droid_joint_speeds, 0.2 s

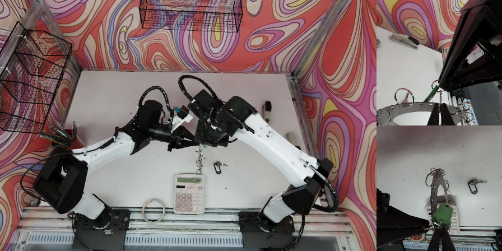R joints 49 92 98 -81 4 58, 222 -69 239, 20 16 -97, -16 -97 -19, 2. L joints -35 88 51 11 63 -5, 225 -35 217, -18 -96 -20, -88 6 48, 2. Camera -123 -5 932, 50 0 -87, 1 -100 1

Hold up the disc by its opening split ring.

[-0.01, 0.02, 0.01, 0.00, 0.00, 0.01, 1.00, -0.01, 0.00, -0.03, 0.07, -0.01, -0.05, 1.00]
